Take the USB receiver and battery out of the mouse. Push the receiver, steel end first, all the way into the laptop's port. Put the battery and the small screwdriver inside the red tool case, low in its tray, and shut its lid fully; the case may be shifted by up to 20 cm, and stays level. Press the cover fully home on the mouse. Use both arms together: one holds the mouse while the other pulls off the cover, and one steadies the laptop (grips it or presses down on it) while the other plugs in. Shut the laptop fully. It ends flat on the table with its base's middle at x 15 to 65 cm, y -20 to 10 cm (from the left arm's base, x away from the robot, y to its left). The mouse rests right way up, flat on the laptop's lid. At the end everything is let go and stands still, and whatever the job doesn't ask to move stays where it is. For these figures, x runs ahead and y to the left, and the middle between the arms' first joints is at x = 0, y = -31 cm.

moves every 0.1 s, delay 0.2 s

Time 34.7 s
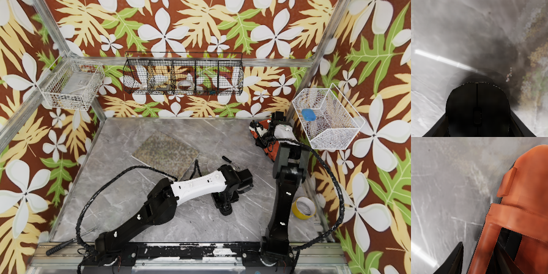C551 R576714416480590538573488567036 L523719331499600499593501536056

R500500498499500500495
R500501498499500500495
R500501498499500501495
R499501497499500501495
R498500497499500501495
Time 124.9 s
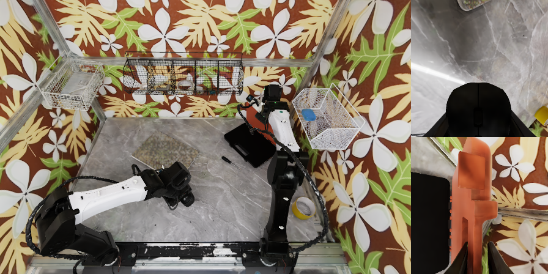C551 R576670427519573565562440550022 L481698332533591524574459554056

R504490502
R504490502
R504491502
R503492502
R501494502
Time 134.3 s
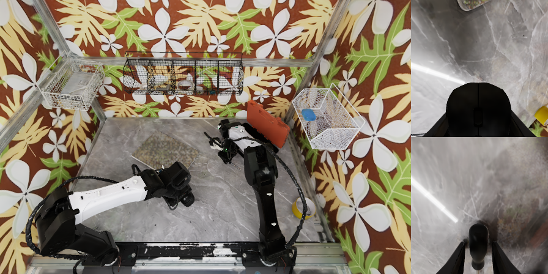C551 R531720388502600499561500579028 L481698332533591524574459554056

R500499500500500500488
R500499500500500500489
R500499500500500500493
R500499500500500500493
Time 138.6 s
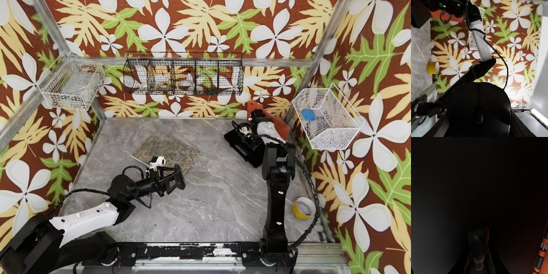C551 R568715412511596527576475559017 L480657333594484529482402505056

L492481488511503493490
L493484490509502494490
L495487492507502496490
L496489493506501497490
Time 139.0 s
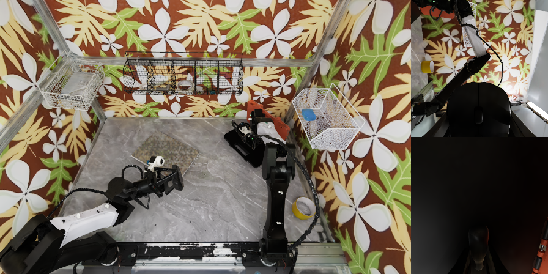C551 R568715413511596528576474559017 L479654331594478526478403500056

L496490494506501497490
L496490495506501497490
L496492496505501497490
L497493496504500498490
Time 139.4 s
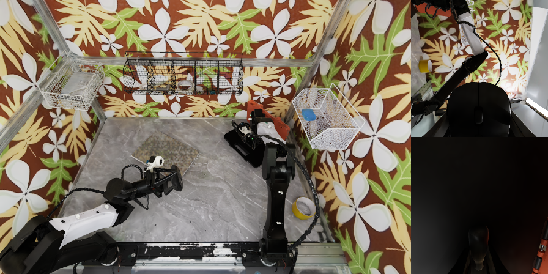C551 R568715413511596528576474559017 L479653330594477525476403498056

L498496497503500498490
L499498498
hold
hold
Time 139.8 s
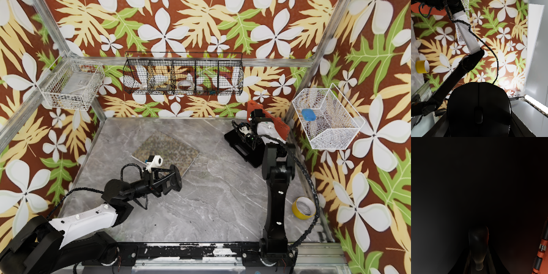C551 R568715413511596528576474559017 L478651329594474524474403495056

hold
L501502501
L501502501
L501502501
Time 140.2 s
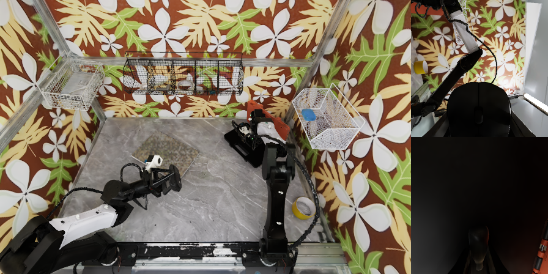C551 R568715412511596527576474559017 L478651329593473524474404494056

L501502501
L501502501
L501502501
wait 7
R500499500500500500519
R500498500500500500519
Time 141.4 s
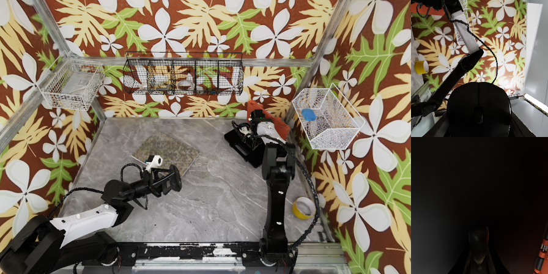C551 R568715412511596527576474559017 L478651329593473524474404494056

R500499500500500500515
hold
hold
hold
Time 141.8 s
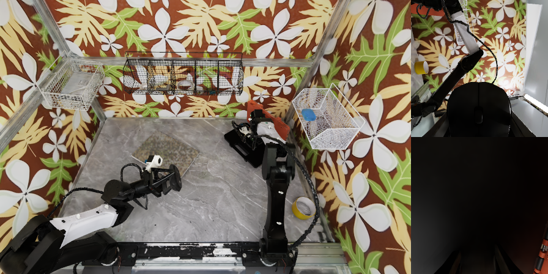C551 R568715412511596527576474559035 L478651330593473524474404494056

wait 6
R500498501
hold
hold
R500498501
R500498502
R500499502
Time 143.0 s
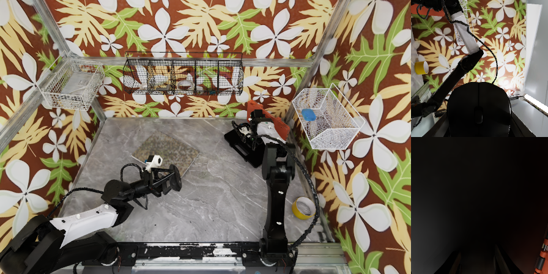C551 R568715412511596527576475559035 L478651330593473524474404494056

R500498502
hold
hold
hold
R500490496502499502500
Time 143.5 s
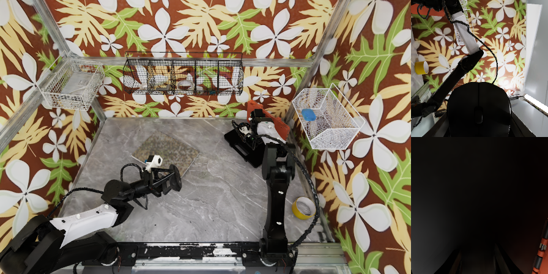C551 R568714412511596527576474559035 L478651330593473524474404494056

R501479492504498503500
R500468485506497505500
R498461483508497506500
R494459476510496507506
R490461470511496508506
R480466465509496510537
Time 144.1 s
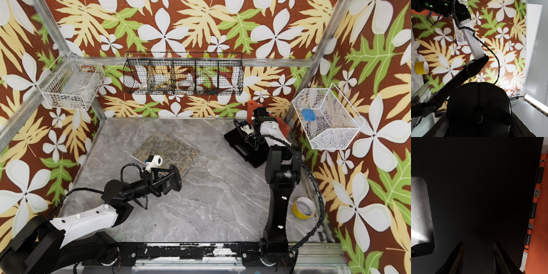C551 R568704407508594532577474559036 L478651330593473524474404494056

R474466467509496513534
R466474475506497516518
R460482478503499519500
R460492484500499519500
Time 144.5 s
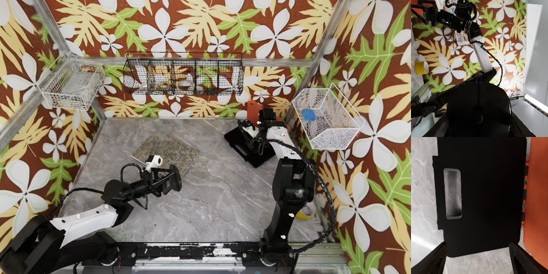C551 R564690395500591541577475558074 L478651330593473524474404494056

R457497482497500520500
R456497481495501522500
R458496481495501521500
R456493480495501522500
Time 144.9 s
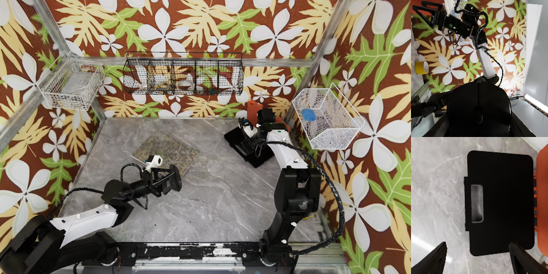C551 R553685391485589544581485557074 L478651330593473524474404494056

R455492479494502523500
R458493480494502521500
R458491477493501522500
R458490475491501522500
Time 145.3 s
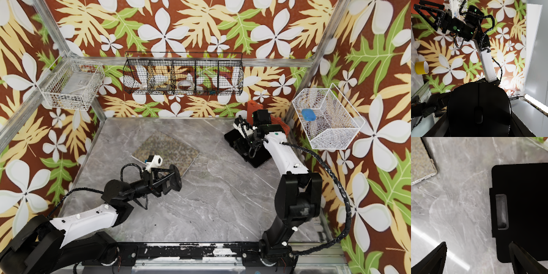C551 R542681386469586542583502556074 L478651330593473524474404494056

R462491477492500520500
R462490474490500520500
R462491471488499521500
R466492472489499519500
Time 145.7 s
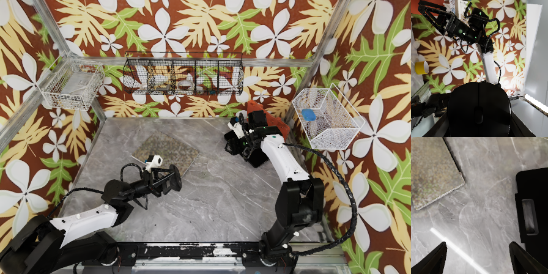C551 R531676380455581538582520554074 L478651330593473524474404494056

R465490469487498519500
R465489467486498520500
R468489469487498518500
R468489466486498519500
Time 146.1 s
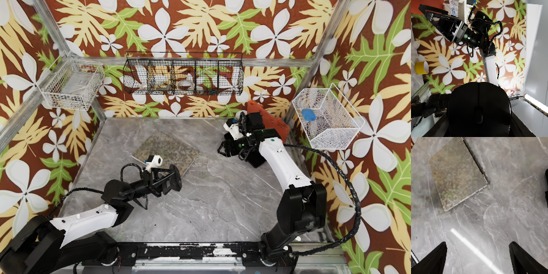C551 R522672373442575531577537552074 L478651330593473524474404494056

R468487465485497519500
R471489468486497517500
R472487467485496517500
R472487464483496517500
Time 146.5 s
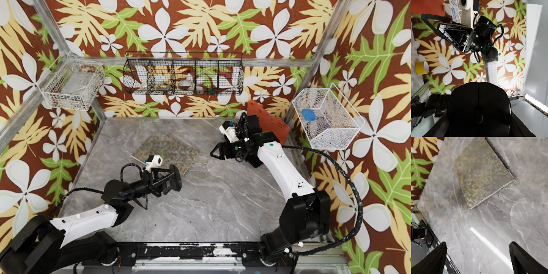C551 R513667364431568523569555547074 L478651330593473524474404494056

R476489467484496515500
R477487464483495515500
R479486462481494515500
R482489465483494513500
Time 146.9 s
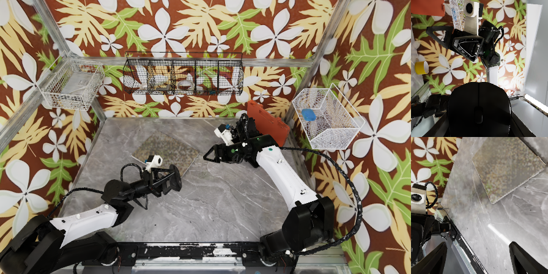C551 R506662355421560513560569541074 L478651330593473524474404494056

R483488462481493513500
R484486459480492513500
R486488464481493512500
R486487461481492512500
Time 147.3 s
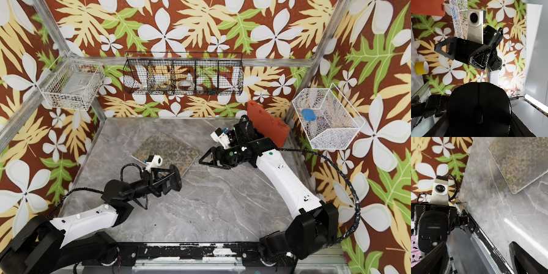C551 R501657345415552502550580533074 L478651330593473524474404494056

R486487460480492512500
R487488463481492511500
R486489468483493510500
R486491474486494509500
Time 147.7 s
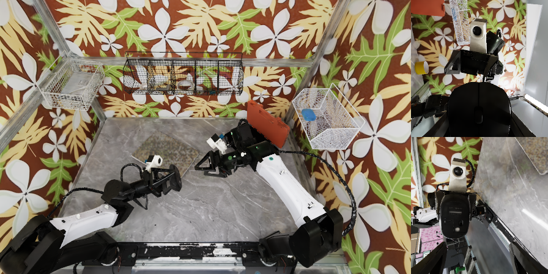C551 R497653335410543489540589522074 L478651330593473524474404494056

R486493478488495509500
R488493483490496508500
R488495489494497507500
R488498493496497505500
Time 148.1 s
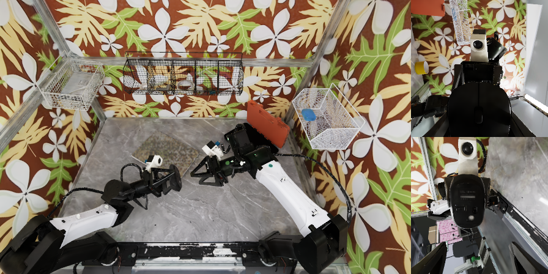C551 R494650326409536480534593510074 L478651330593473524474404494056

R487501496498497504500
R488503497499498504500
R488504498500498503500
R489505498500498503500
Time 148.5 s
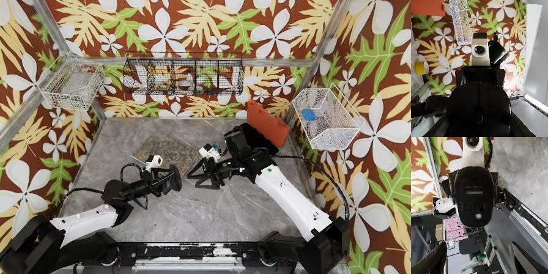C551 R490649323408532478531595507074 L478651330593473524474404494056

R491503500501499503500
R494504501
R496504502
R497503502
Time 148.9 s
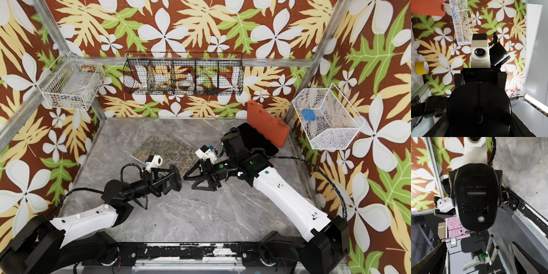C551 R488649322408530476530595505074 L478651330593473524474404494056

R497504501
R498505501
R498504501
R499502501
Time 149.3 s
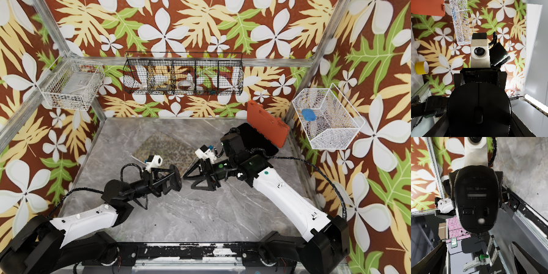C551 R488649323407530477529596505074 L478651330593473524474404494056

hold
hold
hold
hold
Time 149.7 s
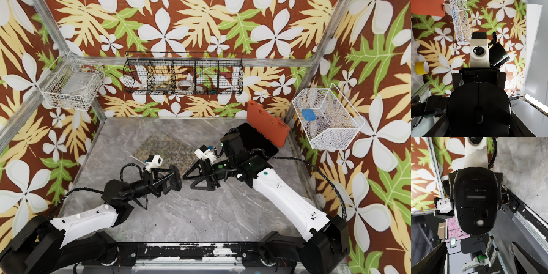C551 R487650323407529477528596507074 L478651330593473524474404494056

R497501498
R495501498500498500500
R493501498
R492501499
R491502500
R491503501500500499500
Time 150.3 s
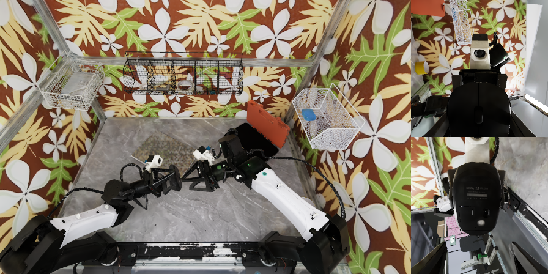C551 R486650321407529475527596508074 L478651330593473524474404494056

R491504502
R491505503
R490505503
R490505503499502499500
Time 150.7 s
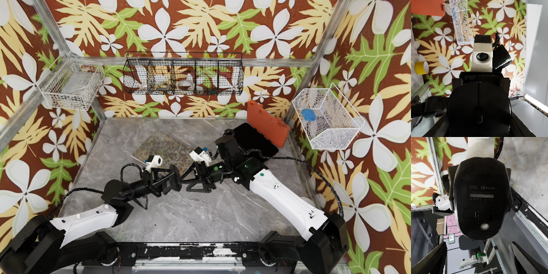C551 R483650320408528474527596510074 L478651330593473524474404494056

R492505504498502498500
R492505504498503498500
R492505504498503499500
R493504504
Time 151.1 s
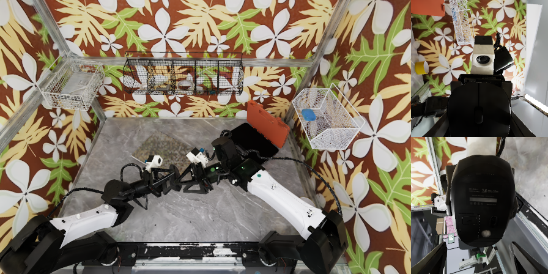C551 R481651319408529473527596510074 L478651330593473524474404494056

R496503504
R497501505
R498502504
R498502504
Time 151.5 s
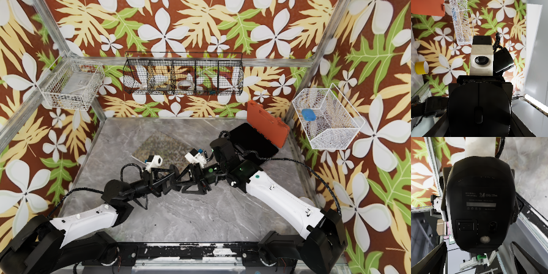C551 R480651319408528474527596509074 L478651330593473524474404494056

R498503504
R499503503
R499502502
hold
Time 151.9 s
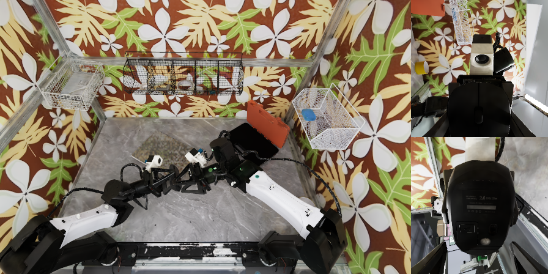C551 R479651320408529475527596508074 L478651330593473524474404494056

hold
hold
R500500500501500500495
R500500500501500500495
R500500500501499500494
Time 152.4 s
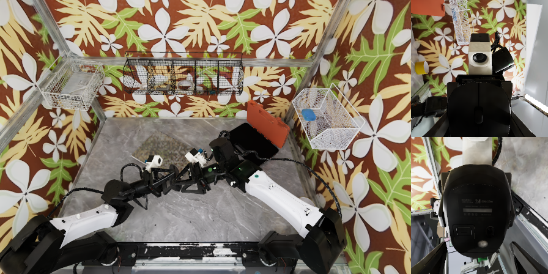C551 R479652320408529475528596508073 L478651330593473524474404494056

R500499500500499500494
R500499500500499500494
R501498499501499500494
R501497499501499500494
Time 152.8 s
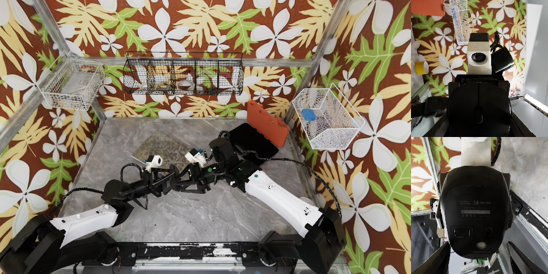C551 R479652321408529475528596507065 L478651330593473524474404494056

R501497499501500500494
R501498499500500500494
R501499499499500500494
R501499499499500500494
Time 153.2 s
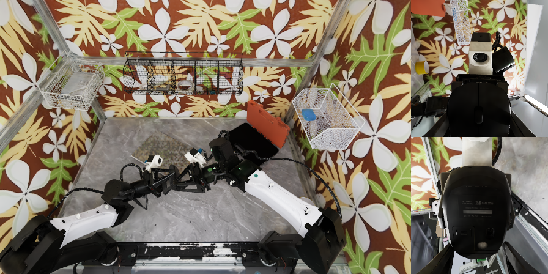C551 R479652321408530475528596509056 L478651330593474524474404495056

R501499499499500500495 L499498500
R501499499499500500495 L499498500
R501499499499500500507 L500498499
L500498499
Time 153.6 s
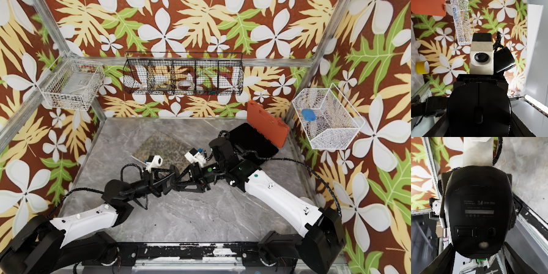C551 R479652321408530475528596509054 L478652330593474524474404495056

L500498499
hold
L500498499
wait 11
R501499500
R503498501
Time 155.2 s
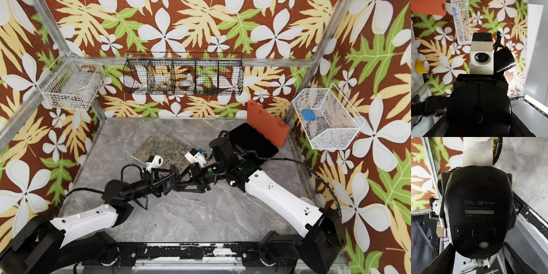C551 R479652320408530475529596508054 L478652329593474524474404495056

R505498501
R506497501
R508497502
R511496504 L499499501
R514495505 L498499502
R517494507 L498499503
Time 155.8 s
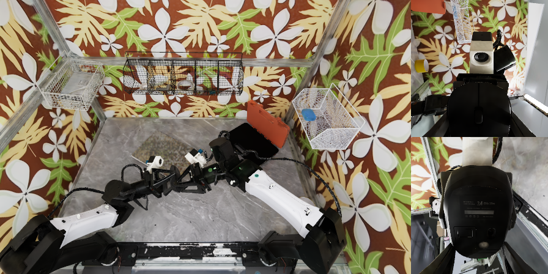C551 R480652320408530474529595507054 L479651329594474523474404496056

R520494509 L497501503
R521495511 L496502504
R515498509503502500507 L497503502
R509500504504499500500 L499505501
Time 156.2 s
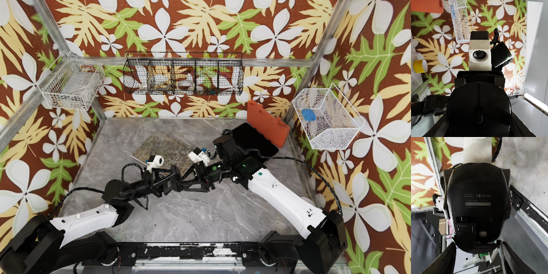C551 R484650321408529474528596505052 L479650329593473523473404494056

R508501504504499500500 L500506500
R500500500500500500507 L501505501
R500500500 L501504500
L501503501
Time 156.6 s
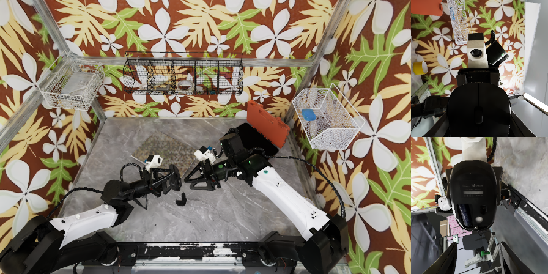C551 R488649321408529474529596504049 L478650329593472524473404493056

R499502502502500500507 L501503501
R498503503 L501503501
R500504507504500500500 L501503501
R501503510506500501507 L501503501
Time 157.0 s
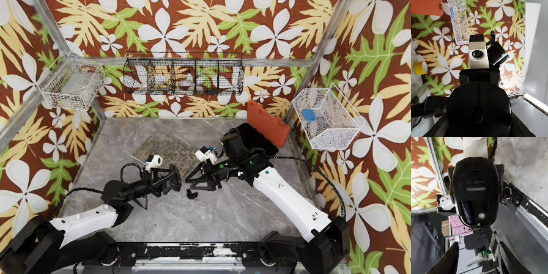C551 R488648321408529473529596502045 L478650329593472524473404493056

R502503512508500502500 L501503501
R502503515509500502500 L501502500
R500504513508500501507 L501502500
R498504511507500501500
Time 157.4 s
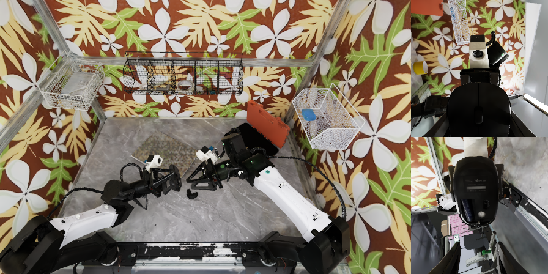C551 R489648321408529474529596503042 L478651329593473524473404494056

R497505509505500500500
R497506509504500500507
R497506509504500500500
R497506509504500500500
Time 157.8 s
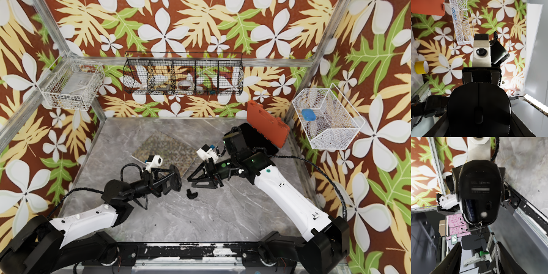C551 R490648322408529474528596506039 L478651329593473524474404494056

R498505508504500500507
R499502506503500500500
R499500504503500501500
R499499502502501500507
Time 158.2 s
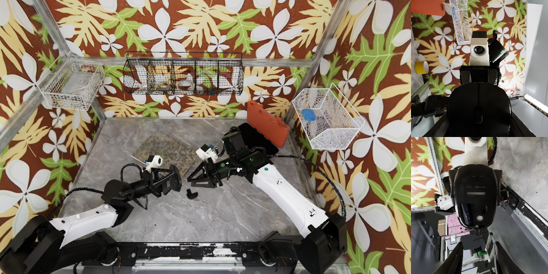C551 R489649323408529474528596508036 L478651329593473524474404494056

hold
hold
R500501500500501500507
hold
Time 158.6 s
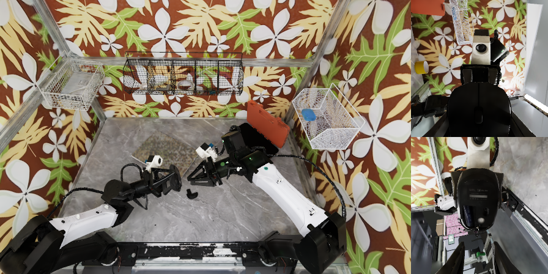C551 R489649324408529475527596510033 L478651329593473524474404494056

hold
R501502499499500499507
R501502498
R501502498
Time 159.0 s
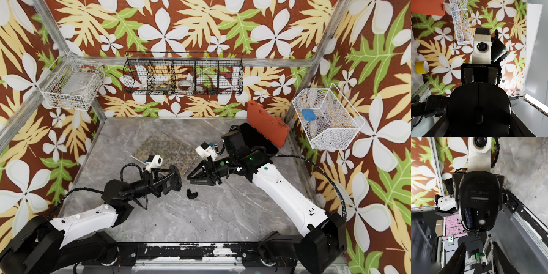C551 R489649324407529476527596511029 L478651329593473524474404494056

R501502498499500499507
R501502498
R501502498
R501501498499500500507
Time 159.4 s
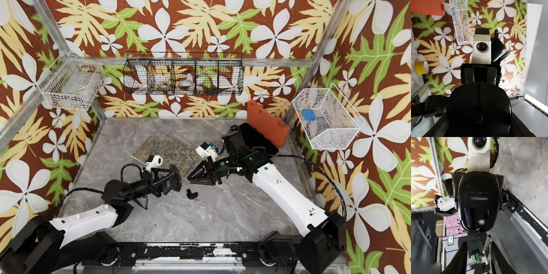C551 R489649324407529476527596510026 L478651329593473524474404494056

hold
hold
R500499500500500500507
hold
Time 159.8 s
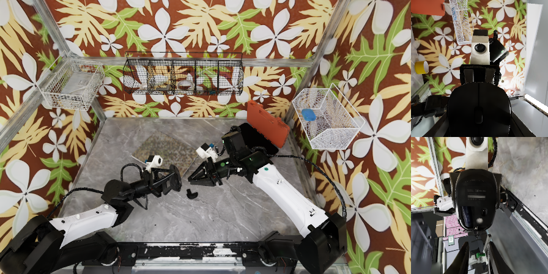C551 R489649324408530476528596510023 L478651329593473524474404494056

hold
R500499501500500500507
R500499500
R499499500
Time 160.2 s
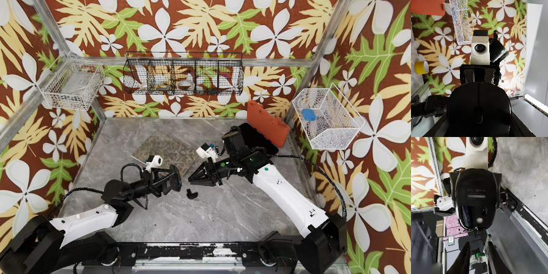C551 R489649324408530476528596509020 L478651329593473524474404494056

R499499501500500500507
hold
hold
R500499501500500500507
